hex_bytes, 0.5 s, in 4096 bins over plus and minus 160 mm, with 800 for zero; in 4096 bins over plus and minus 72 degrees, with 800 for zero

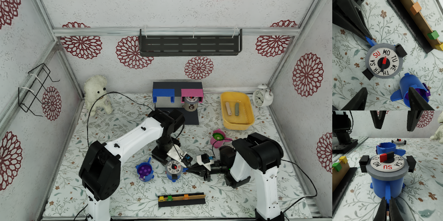R 103 857 365, -99 16 -2, -2 1 100, 7. L 11 764 373, 15 98 -11, -60 0 -80, 57. Camera 897, 0 77 64, 100 0 0

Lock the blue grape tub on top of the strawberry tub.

800800800800800800FFF4ED9FC7CD87C75D3C6005
